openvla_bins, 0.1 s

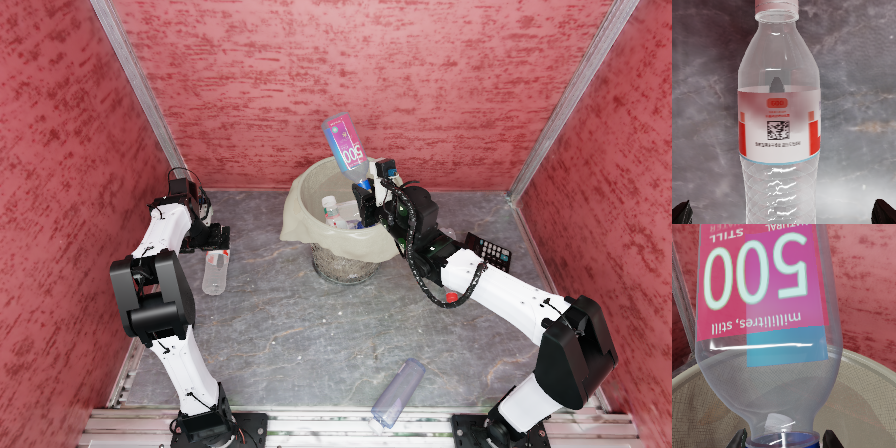R 61 -85 765, -48 -62 62, 87 -37 32, 31. L -348 66 939, -2 41 91, 100 -7 5, 89. Camera 880, 0 -63 -78

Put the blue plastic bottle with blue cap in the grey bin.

128 128 128 129 128 128 0 128 128 128 128 128 128 254
